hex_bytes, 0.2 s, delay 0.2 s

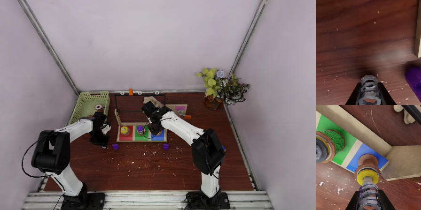R -9 767 456, -2 94 34, 82 -18 55, 26. L -340 872 405, -1 100 0, 98 1 -22, 25. Camera 900, -1 77 63, 100 1 0

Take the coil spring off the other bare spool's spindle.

7FC7FD7FC800800800FFF800800800800800800FFF
